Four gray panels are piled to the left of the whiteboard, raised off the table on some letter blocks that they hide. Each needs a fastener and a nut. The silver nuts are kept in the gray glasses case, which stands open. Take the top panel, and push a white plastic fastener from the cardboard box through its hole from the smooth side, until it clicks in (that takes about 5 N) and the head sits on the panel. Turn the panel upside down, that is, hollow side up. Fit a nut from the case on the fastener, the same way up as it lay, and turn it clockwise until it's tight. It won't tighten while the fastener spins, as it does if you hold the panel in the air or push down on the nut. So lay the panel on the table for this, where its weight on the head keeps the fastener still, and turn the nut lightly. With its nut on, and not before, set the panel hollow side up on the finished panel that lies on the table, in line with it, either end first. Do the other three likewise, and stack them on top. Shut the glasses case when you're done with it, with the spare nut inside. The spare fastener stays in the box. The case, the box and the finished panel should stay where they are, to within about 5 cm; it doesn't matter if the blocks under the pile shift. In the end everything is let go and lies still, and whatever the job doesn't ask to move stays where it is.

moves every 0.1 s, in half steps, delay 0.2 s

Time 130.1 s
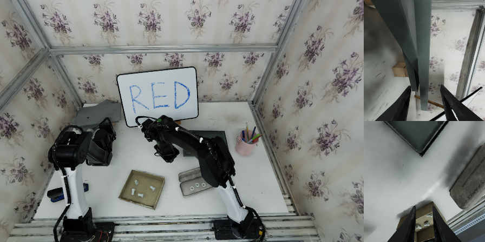C549 R482696353510599503570495428028 L396697413479507597499400507050

R437482464499462507500
R434482463499460509500
R443482468499466509500
R440482461499464509500
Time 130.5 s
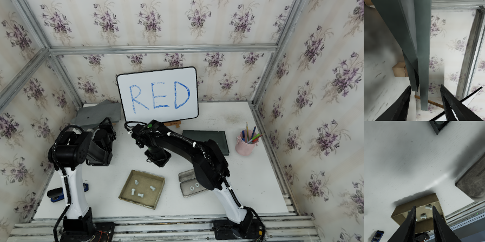C549 R472697347506600502581497442028 L396697413479507597499400507050

R435482460500460511500
R442482466502464510500
R438482461501462513500
R434484459502460514500
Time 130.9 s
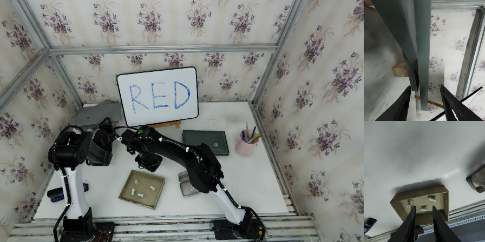C549 R462697341501600501590500457028 L396697413479507597499400507050

R441482469504466514500
R437482466504464515500
R438482468504466515500
R439480470505466517500
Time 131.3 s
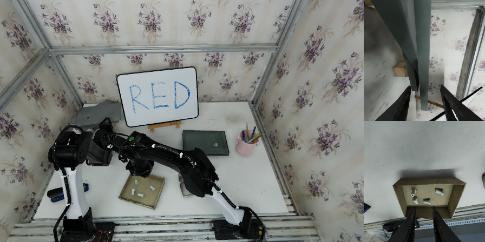C549 R453698334496600500596504473028 L396697413479507597499400507050

R455480480504474514500
R467488484505480511500
R476496489504482509500
R477502488505484507500
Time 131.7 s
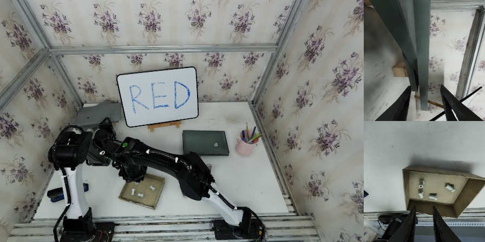C549 R446699329491600498599508487028 L396696413479507598499400507050

R484508487504486505500
R485506485503486503500
R486506487503488503500
R487504490503488503500
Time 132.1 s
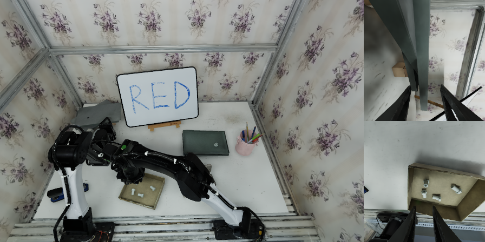C549 R444701328489599498599511492028 L396696413479507598499400507050

R487504490503488503500
R490504491503488503500
R492500492503490503500
R495496493503494503500
